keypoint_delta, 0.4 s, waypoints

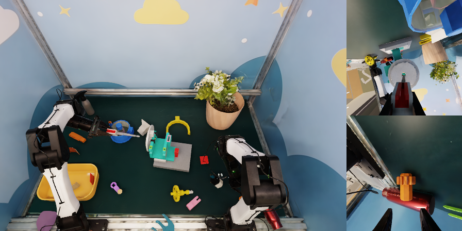R 306 822 258, 43 77 -48, 25 41 88, 41. L -303 746 504, 87 49 -2, 18 -27 95, 22. Camera 898, 0 77 63, 100 0 0

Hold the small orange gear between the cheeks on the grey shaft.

R506513493501497495503501503 L499500499497506479504494521
